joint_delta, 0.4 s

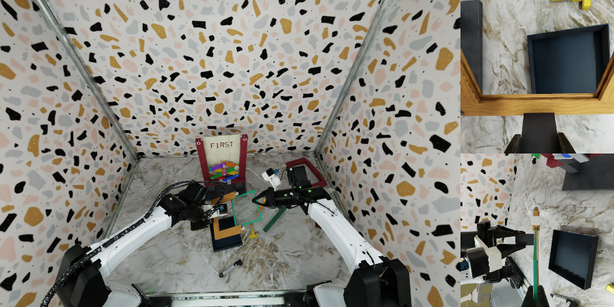R joints 9 81 64 -39 -53 19, 302 -117 227, 20 84 -50, 24 -54 -81, 2. L joints -37 89 69 -47 7 46, 275 71 143, 23 -35 -91, -97 -14 -19, 30. Camera -43 -27 865, 68 0 -73, -2 -100 -2

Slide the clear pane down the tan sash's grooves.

R500499500496500498498 L501499498497498497488
